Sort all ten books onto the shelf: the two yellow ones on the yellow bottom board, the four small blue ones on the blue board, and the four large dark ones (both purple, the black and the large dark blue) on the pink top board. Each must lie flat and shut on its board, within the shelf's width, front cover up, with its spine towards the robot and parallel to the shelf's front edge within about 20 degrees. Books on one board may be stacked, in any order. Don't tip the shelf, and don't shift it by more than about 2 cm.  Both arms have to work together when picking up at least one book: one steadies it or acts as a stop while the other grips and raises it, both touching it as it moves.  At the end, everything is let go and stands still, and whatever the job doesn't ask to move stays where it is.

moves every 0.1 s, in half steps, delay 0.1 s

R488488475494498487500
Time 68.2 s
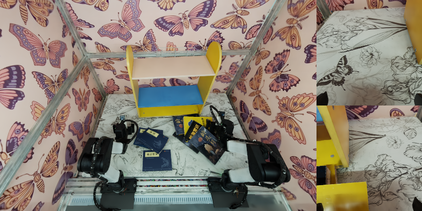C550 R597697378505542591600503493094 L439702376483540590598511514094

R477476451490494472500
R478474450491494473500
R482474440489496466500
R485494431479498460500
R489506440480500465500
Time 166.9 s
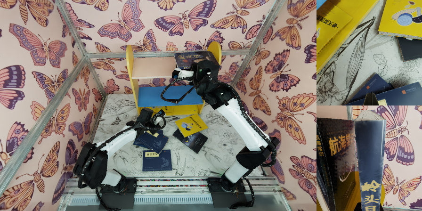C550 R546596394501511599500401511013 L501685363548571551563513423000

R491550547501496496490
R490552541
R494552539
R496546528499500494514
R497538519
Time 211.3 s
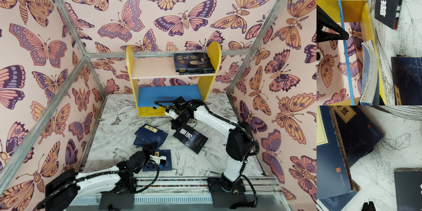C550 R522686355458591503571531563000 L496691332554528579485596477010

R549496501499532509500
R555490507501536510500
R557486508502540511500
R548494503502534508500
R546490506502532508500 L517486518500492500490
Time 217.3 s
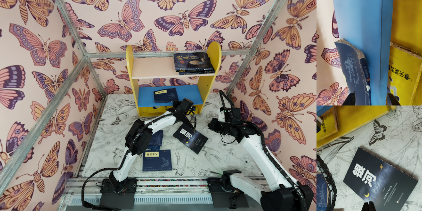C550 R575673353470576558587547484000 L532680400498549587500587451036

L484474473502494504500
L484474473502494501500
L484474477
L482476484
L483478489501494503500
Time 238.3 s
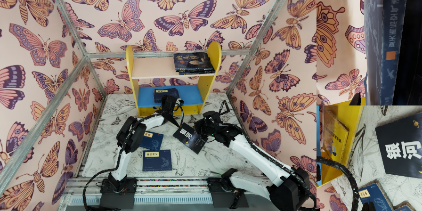C550 R553676353465573559537569437000 L513674414494527596501596473028

L486532500471500505500
L485552461470500509500
L487554432467500510500
L488540416471500507500
L489518426478500505500
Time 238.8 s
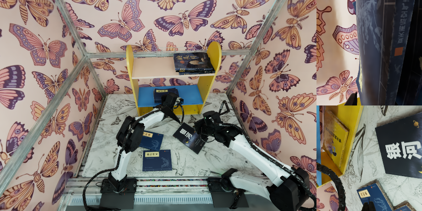C550 R553676353465573559537569437000 L513677412494540591501592460032

L487492432486500503500
L482490440491498503500
L476500441491496506500
L477504447490496508500
L477502454492496509500
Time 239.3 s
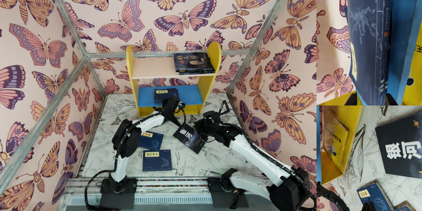C550 R553676353465573559537569437000 L514675402496545589502589455032

L474502459492494509500
L472502463495494508500
L472502465495494508500
L472502465495496508500
L472502465495496508500
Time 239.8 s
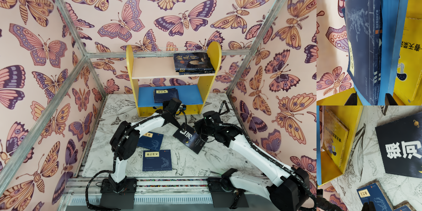C550 R553676353465573559537569437000 L515674397497546589502589454032

L472502470495496508500
L472502477496494509500
L473504483496494509500
L473506483495494511500
L475508484493496510500
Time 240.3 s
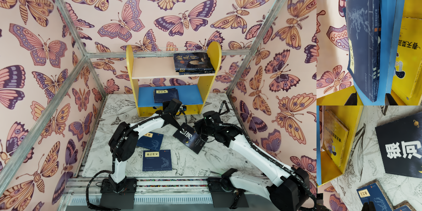C550 R553676353465573559537569437000 L515673395497546589503589454032

L475506484493496510500
L478506486496496507500
L484502492498498506500
L491502496
L496502499
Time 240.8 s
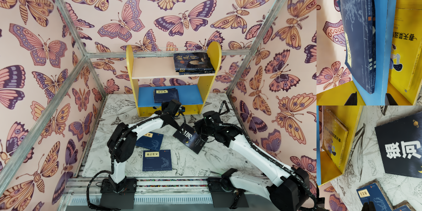C550 R553676353465573559537568437000 L512674393493548588500588452032

hold
hold
hold
hold
R482506505502490497500 L483508479497502501508
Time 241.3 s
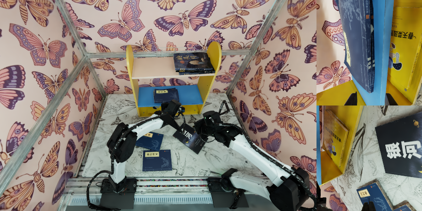C550 R553676353465573559537569437000 L511674393493548587500588452032

R466512509503478492500 L466516457497504501508
R451518513504470491500 L455522442496508499500
R440516516507466490500 L457516441499510497508
R434510517510462492500 L464514445499510494508
R433506518512462493500 L468518446499512494505
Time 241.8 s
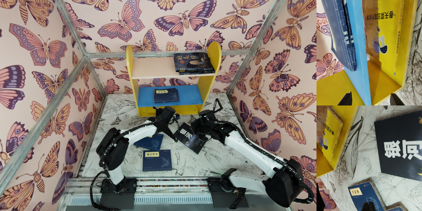C550 R548680354463576553549565441000 L501679382492551586495586448045

R432506520512460493500 L468520446497512493508
R431508517512460493500 L468524443496514495508
R431508517512460493500 L470524444496514495500
R432510516512460493500 L470526444496514495508
R432510516513460494500 L468528443496512495508
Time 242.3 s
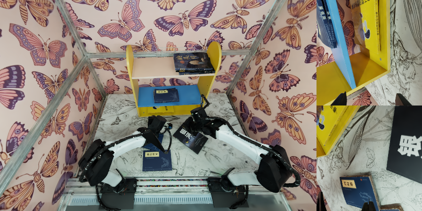C550 R537684357456577546564562456000 L490683368496553585492584447056

R432510513513460494500 L467528445495512497505
R432512513510460495500 L465528444495512497509
R432512513510460495500 L465530444494512498508
R434514514510460495500 L463534440491512499500
R434516510512460493500 L461538439490512501500
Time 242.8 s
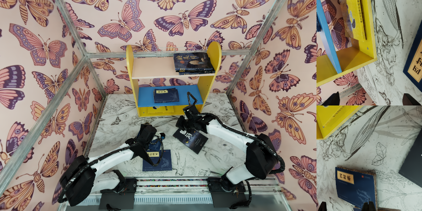C550 R528686360451578539575560472000 L481687356500554584490584447069

R432516508512458493500 L458542437489514502500
R433516507510458495500 L456544436487512506500
R435518508510458495500 L454546434486512507500
R437522504509460494500 L456548433484514506500
R437524502509460494500 L453552429483514508500
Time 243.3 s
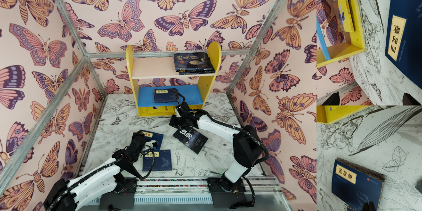C550 R516690365447579531582557496000 L470691343506554584488584447069

R431528500508454491500 L469546449483510508500
R423534500509448489500 L489536469483508508500
R421538501509444489500 L500534486483506508500
R421542496509442487500 L504526491487506506500
R423544493509440487500 L506520494491506503500
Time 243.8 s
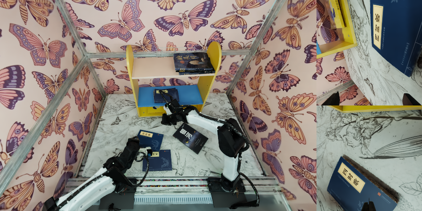C550 R502693370443579522582553523000 L464694336507556583485583446069

R422544492509440487500 L505518496491504503500
R449536483504456491500 L505514496492504502500
R455538480501458491500 L504510498
R462536478499462490500
R452534485501462491500
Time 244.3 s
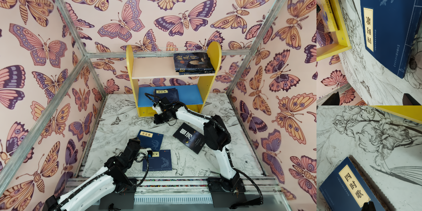C550 R490697374442581512574546549000 L465696335508560580482580442069

R468534476498470492500
R474536471495474492500
R478534471494476491500
R474532478494478494500
R476532477494480494500
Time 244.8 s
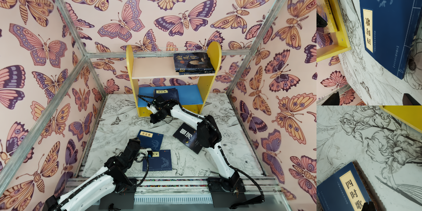C550 R484699375443581507567541562000 L465697335509560580482580442069

R480534472493480493500
R480534472493482493500
R479532474494482494500
R483532472492484495500
R487530472492488495500
